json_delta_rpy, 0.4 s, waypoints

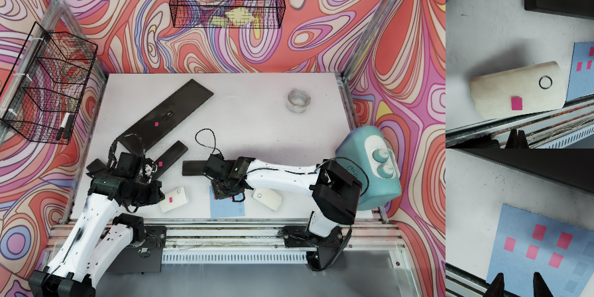R 145 9 65, 10 23 -97, 31 -93 -19, 25. L 116 213 100, 14 -41 -90, 5 -91 42, 0. Camera -142 -2 945, 46 1 -89, 0 -100 -1

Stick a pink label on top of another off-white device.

{"right": {"position": {"x": -1.2, "y": -32.7, "z": -27.7}, "rotation": {"roll": -13.2, "pitch": 5.9, "yaw": -14.5}, "grip": 0.26}, "left": {"position": {"x": -4.2, "y": -0.2, "z": 9.5}, "rotation": {"roll": -0.8, "pitch": -0.2, "yaw": -0.7}}}
